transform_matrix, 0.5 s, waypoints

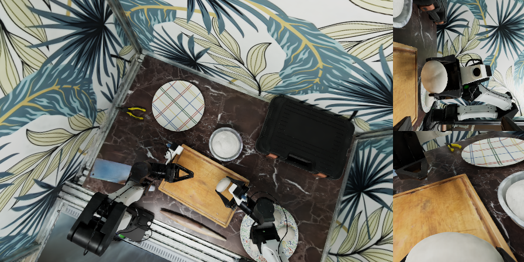R 286 -3 99, 23 91 -35, 94 -30 -14, 67. L 273 139 151, 30 -95 0, 2 0 100, 84. Camera 331 141 909, 14 6 -99, 42 -91 0
right matrix: 0.232 0.944 0.235 0.286 0.299 -0.299 0.906 -0.003 0.926 -0.140 -0.352 0.099; gripper: 0.067
left matrix: 0.954 0.016 0.299 0.273 0.299 0.001 -0.954 0.139 -0.016 1.000 -0.004 0.151; gripper: 0.084

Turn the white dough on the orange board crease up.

right matrix: 0.001 0.985 0.175 0.294 0.005 -0.175 0.984 -0.004 1.000 0.000 -0.006 0.149; gripper: 0.056
left matrix: 0.986 0.003 0.165 0.279 0.165 0.000 -0.986 0.069 -0.003 1.000 -0.001 0.151
